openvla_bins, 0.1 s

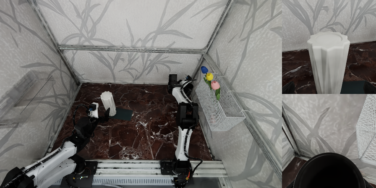R 384 -51 924, 89 -3 46, 33 73 -59, 74. L -261 94 758, 22 -67 71, 97 19 -12, 93. Camera 865, 3 -63 -78

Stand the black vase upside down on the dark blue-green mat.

128 128 128 128 128 129 138 128 128 128 128 128 128 255
